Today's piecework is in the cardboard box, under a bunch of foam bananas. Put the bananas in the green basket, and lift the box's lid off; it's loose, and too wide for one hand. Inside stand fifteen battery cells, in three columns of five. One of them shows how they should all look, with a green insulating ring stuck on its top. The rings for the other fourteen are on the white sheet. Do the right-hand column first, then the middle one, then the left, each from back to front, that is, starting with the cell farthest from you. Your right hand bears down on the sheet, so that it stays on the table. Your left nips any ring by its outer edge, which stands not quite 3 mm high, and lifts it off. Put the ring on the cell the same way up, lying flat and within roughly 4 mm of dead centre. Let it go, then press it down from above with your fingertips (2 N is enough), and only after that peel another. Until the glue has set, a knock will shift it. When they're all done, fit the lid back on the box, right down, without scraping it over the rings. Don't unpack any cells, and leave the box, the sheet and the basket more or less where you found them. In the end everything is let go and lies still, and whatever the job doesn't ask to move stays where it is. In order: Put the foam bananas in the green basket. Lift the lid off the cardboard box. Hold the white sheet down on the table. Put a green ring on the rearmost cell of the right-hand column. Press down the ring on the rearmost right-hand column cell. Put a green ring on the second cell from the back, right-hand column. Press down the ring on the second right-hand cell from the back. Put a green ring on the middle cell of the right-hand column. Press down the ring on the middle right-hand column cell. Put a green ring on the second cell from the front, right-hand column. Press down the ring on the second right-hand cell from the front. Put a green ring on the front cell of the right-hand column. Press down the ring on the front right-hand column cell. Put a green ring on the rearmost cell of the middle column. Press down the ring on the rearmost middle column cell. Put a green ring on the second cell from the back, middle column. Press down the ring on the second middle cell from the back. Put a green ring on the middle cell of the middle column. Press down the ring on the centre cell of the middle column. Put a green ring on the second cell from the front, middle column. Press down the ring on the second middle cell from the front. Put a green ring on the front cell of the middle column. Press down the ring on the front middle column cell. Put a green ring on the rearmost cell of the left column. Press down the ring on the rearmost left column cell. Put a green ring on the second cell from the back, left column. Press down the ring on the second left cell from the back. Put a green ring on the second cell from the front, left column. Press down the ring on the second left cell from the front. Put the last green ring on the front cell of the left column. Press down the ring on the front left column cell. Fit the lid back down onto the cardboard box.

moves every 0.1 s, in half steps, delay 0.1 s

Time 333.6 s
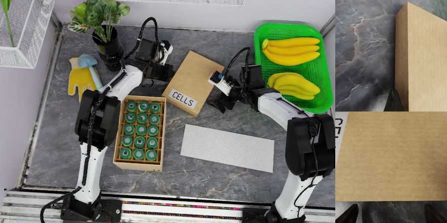C570 R543723345441572537552499585088 L504722368560575529578455455000

R496498504502500502500 L506498498
R493496509 L510496493
R479482516511496507500 L528494476495508492500
R465470519517492511500 L549492458491516489500
R457464517519488513500 L562486451491520487500
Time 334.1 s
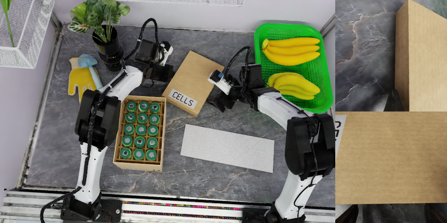C570 R542722347440571538552498585088 L505723367561574527577454456000

R453458516519486513500 L570486443491524487500
R453458516519486513500 L568486445491524487500
R453458516519486513500 L568486445491522487500
R453458516519486513500 L566486445491522487500
R453458516519486513500 L566486445491522487500
R455458515519486513500 L566486445491522487500
R453458516519486513500 L566486445491522487500
R453458516519486513500 L566486445491522487500
R455458515519486513500 L566486445491522487500
R450438522521486514500 L570466445493522486500
R446420526523486514500 L572446442493522485500
R446398526527486514500 L572412446497522484500
R446380524531486516500 L572378446499524484500
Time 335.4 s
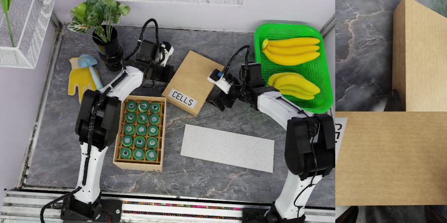C570 R542721347441571538552498585088 L505723367561575528577454456000

R446378524533486516500 L574368450501524482500
R448378526535486515500 L579360454504524480500
R448392526533486516500 L579378452504524480500
R447410520529486516500 L578400446502526478500
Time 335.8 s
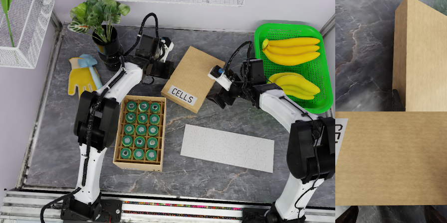C570 R542715348440569540552495585088 L505715368559575529578455456000

R447420516527484516500 L578416442500526478500
R447422516527484516500 L580422442498526478500
R447422516527484516500 L580422442498526478500
R447422516527484516500 L580422442498526480500
R447422516527484516500 L580422442498526478500
R447422516527484516500 L580422442498526478500
R449414510523484514500 L577414436496526480500
R448408506521484514500 L575406432494526480500
